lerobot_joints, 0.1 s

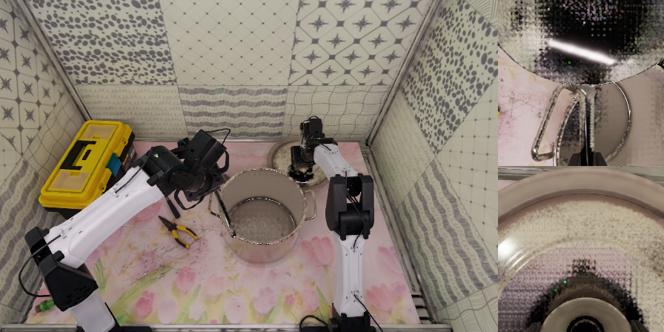R joints 4 134 114 -35 1 0, 592 -265 73, 56 3 -83, 6 -100 1, 60. L joints -46 100 109 -69 -16 -66, 326 40 271, 52 -17 -84, 32 -87 37, 10. Camera -117 -55 884, 63 -1 -77, 0 -100 1
{"right_j1.pos": 3.6, "right_j2.pos": 134.3, "right_j3.pos": 113.8, "right_j4.pos": -34.6, "right_j5.pos": 0.7, "right_j6.pos": -0.5, "right_grip.pos": 66, "left_j1.pos": -45.9, "left_j2.pos": 99.6, "left_j3.pos": 108.9, "left_j4.pos": -68.9, "left_j5.pos": -15.9, "left_j6.pos": -66.2, "left_grip.pos": 11}

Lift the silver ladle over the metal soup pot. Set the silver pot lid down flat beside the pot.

{"right_j1.pos": 3.7, "right_j2.pos": 137.0, "right_j3.pos": 112.7, "right_j4.pos": -33.2, "right_j5.pos": 0.9, "right_j6.pos": 0.1, "right_grip.pos": 21, "left_j1.pos": -43.3, "left_j2.pos": 103.8, "left_j3.pos": 115.5, "left_j4.pos": -71.4, "left_j5.pos": -15.8, "left_j6.pos": -68.5, "left_grip.pos": 0}
